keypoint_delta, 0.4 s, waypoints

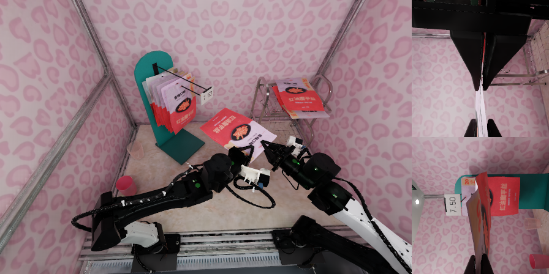R 211 485 392, -62 -5 78, -3 100 4, 4. L 156 485 367, 70 2 71, 0 100 -3, 12. Camera 870, 0 75 66, 100 0 0

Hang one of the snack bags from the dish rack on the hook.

R500498500500503500501494500 L499501500501489499501510499
